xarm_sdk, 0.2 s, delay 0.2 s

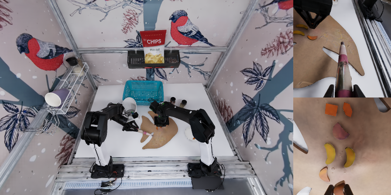R 290 -50 47, 0 -1 -100, -2 -100 1, 12. L 244 129 102, -28 -80 -52, -94 12 32, 24. Camera -118 60 891, 63 -1 -77, -1 -100 0
right.set_servo_cartesian([290.1, -49.8, 46.8, 179.5, -0.3, -1.2])
right.set_gripper_position(122)
left.set_servo_cartesian([243.8, 128.9, 102.4, 148.1, -52.0, -71.2])
left.set_gripper_position(233)

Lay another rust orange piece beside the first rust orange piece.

right.set_servo_cartesian([287.0, -45.2, 29.3, 179.5, 1.0, 0.7])
right.set_gripper_position(0)
left.set_servo_cartesian([244.1, 128.9, 102.3, 148.3, -52.1, -71.3])
left.set_gripper_position(0)
